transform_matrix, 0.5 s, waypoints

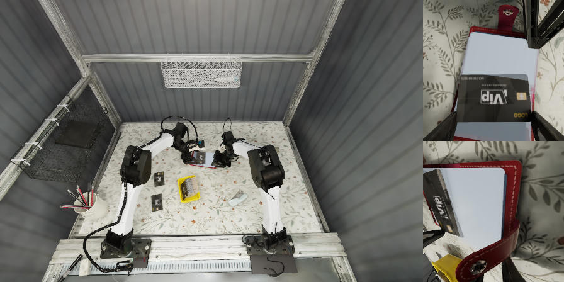R 399 -82 21, 5 54 -84, -15 -82 -55, 16. L 455 23 29, 1 -58 -81, -100 1 -1, 84. Camera -124 -59 886, 63 -1 -78, -2 -100 -1
right matrix: 0.987 -0.148 0.053 0.399 -0.153 -0.825 0.544 -0.082 -0.037 -0.546 -0.837 0.021; gripper: 0.016
left matrix: -0.017 -1.000 0.005 0.455 -0.814 0.010 -0.581 0.023 0.581 -0.014 -0.814 0.029; gripper: 0.084

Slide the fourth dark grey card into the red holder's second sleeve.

right matrix: 0.990 -0.126 0.056 0.401 -0.136 -0.837 0.530 -0.084 -0.019 -0.533 -0.846 0.015
left matrix: -0.069 -0.997 -0.045 0.451 -0.798 0.083 -0.597 0.014 0.598 -0.005 -0.801 0.025; gripper: 0.078
